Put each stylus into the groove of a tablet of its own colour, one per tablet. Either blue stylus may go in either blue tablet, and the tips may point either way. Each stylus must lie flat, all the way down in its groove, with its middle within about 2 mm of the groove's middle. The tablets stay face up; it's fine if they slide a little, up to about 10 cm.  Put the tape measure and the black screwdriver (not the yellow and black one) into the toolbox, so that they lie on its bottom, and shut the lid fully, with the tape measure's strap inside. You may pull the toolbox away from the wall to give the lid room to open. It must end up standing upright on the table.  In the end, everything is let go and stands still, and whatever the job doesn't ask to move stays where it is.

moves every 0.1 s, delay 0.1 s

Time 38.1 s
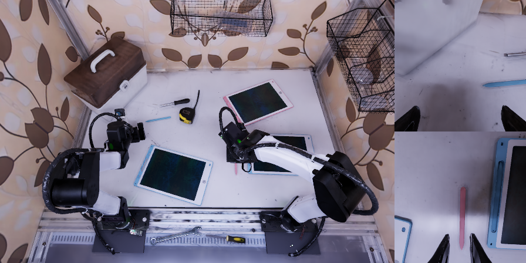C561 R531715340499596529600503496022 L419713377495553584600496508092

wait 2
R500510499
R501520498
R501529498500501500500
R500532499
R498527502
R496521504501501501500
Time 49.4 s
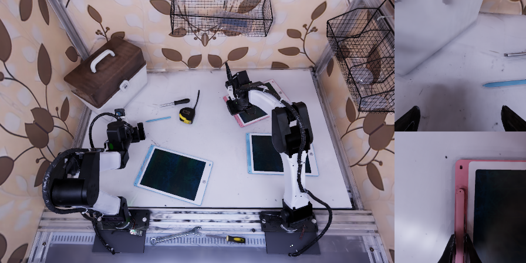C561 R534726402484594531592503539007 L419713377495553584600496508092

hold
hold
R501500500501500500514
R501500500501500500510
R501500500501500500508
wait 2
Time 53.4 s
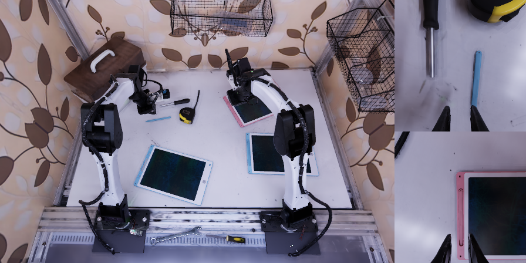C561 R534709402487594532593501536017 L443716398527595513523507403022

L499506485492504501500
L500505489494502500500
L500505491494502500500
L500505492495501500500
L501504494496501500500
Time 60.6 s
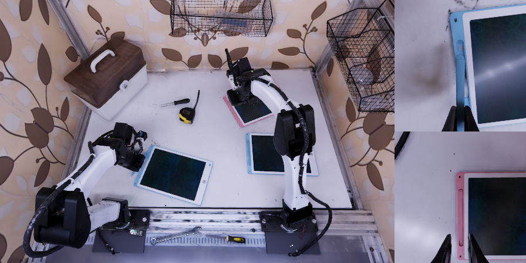C561 R534709402487594532593501536017 L431718333510598517592497461008

L500499519511493501493
L500493520511496501493
L500490520510497501493
L498488519509498501493
L498488517508498501493
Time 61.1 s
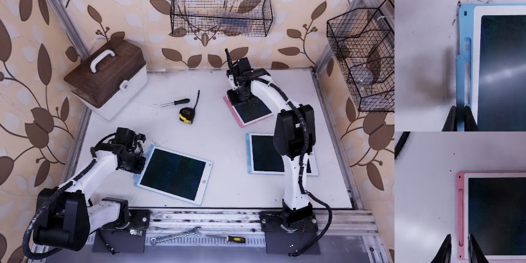C561 R534709402487594532593501536017 L431721333509598520595498469008

L497489516508499502493
L498489516507499502493
L498489514507499501493
L499490512506499501493
L500490510505500500493
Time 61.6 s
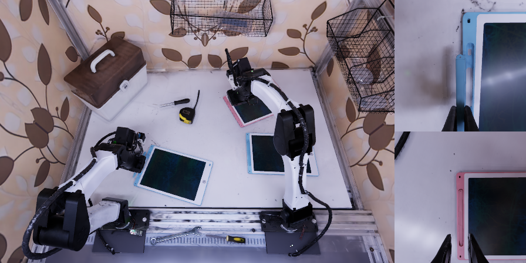C561 R534709402487594532593501536017 L431720335508597523595500469008

L500492508504500500493
L500496504
hold
hold
hold
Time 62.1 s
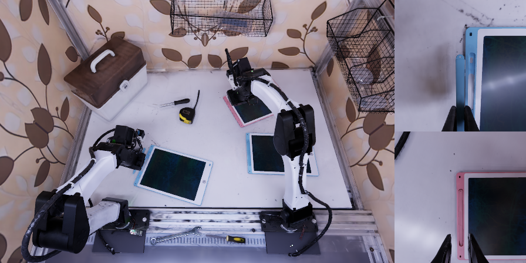C561 R534709402487594532593501536017 L431718338508596527595501470008

L504506498
L507511497
L509514496
L508518493
L505519492497498500493
L504517493497498500493
L501514494497498500493
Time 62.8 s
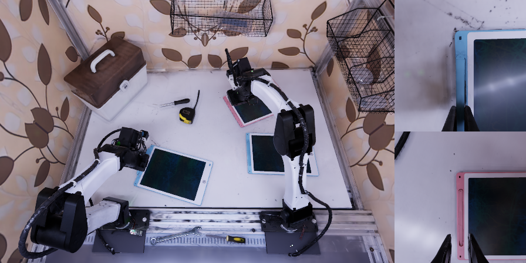C561 R534709402487594532593501536017 L434720338509595529595501468008

L500511494497498501493
L499510494497498501493
L499510492497499501493
L498510492497499501493
L498510492496499501493
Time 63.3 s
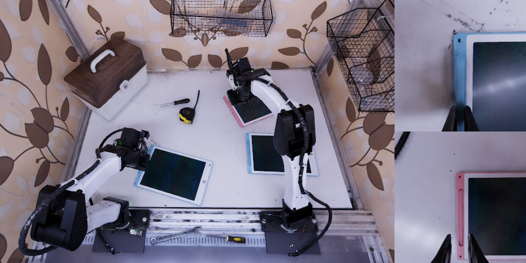C561 R534709402487594532593501536017 L435722338508595529595501469008

L498508493496499501493
L499505496
L500502497
L500501498
hold
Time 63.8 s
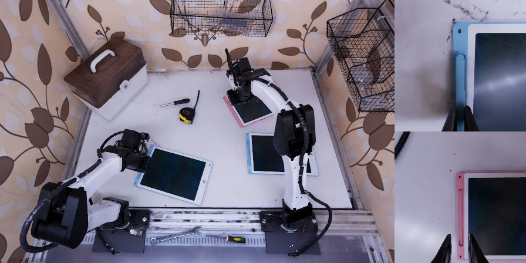C561 R534709402487594532593501536017 L435724337507596526595501470008

hold
hold
L500500499500500500514
L500500499500500500509
L500500499500500500507
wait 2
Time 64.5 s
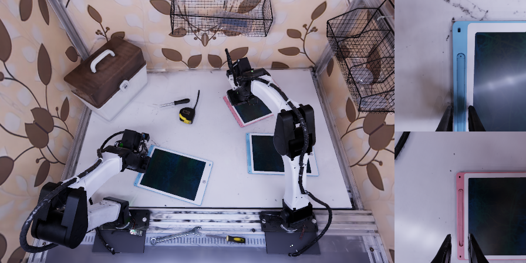C561 R534709402487594532593501536017 L435724336507596526595501470017

hold
hold
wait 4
L499490500
L499481499
L496471510503493497500
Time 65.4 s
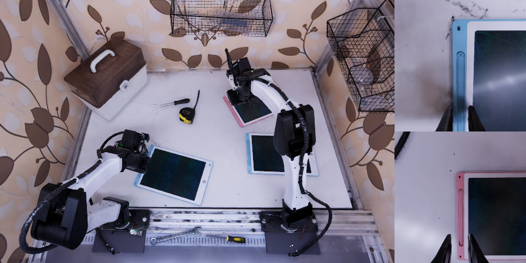C561 R534709402487594532593501536017 L434723335507596526595501470017

L494463524508486495500
L489453539513474490500
L485446547516466487500
L483440552519461483500
L484438555522459481500
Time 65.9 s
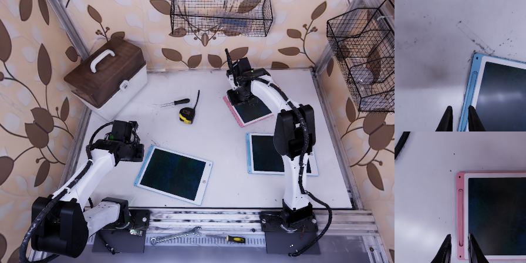C561 R534709402487594532593501536017 L431709345506592539600495494017

L484439554523458479509
L483438557524457478509
L481437559525457477510
L479438561525456477505
L477442560525455476507
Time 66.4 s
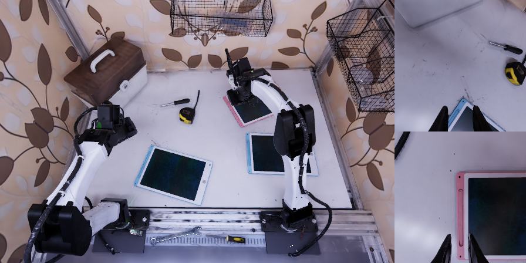C561 R534709402487594532593501536017 L426689362502579562586468539028

L475444559525455475505
L472445560526454475507
L470446560526454475505
L468448561527453476505
L467451560527453476500
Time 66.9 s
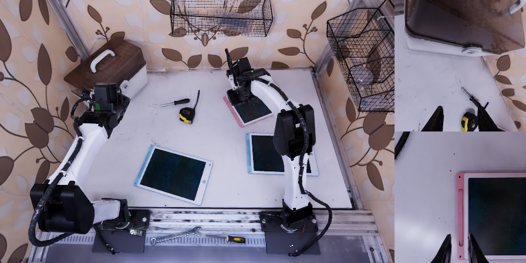C561 R534709402487594532593501536017 L419674382485565574543437564038

L465456560528453477500
L464460560529453478500
L462466562529454480500
L460470562530455481500
L463477554527462485500
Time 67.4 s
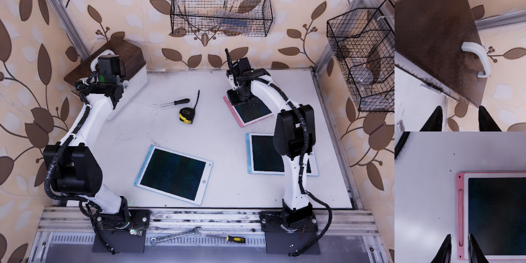C561 R534709402487594532593501536017 L409663406458552574489416553040

L467482544523469489500
L476487525516479494500
L482489512511487497500
L487491504507492499500
L490492504505495500500
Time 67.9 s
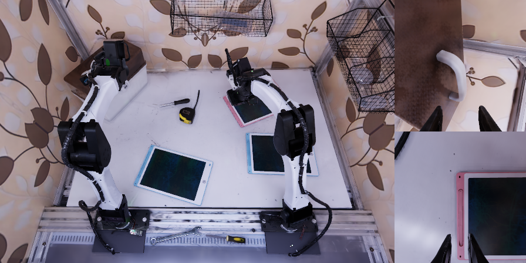C561 R534709402487594532593501536017 L403660419443545569467411530040

L491492505504496501500
L491492505504497501500
L493494505503497501500
L496498504
L499501503
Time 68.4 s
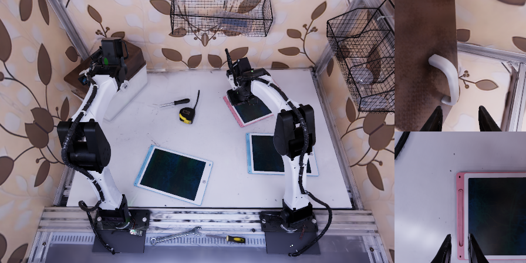C561 R534709402487594532593501536017 L401658419440542569465410525040

L500502502
hold
hold
hold
hold
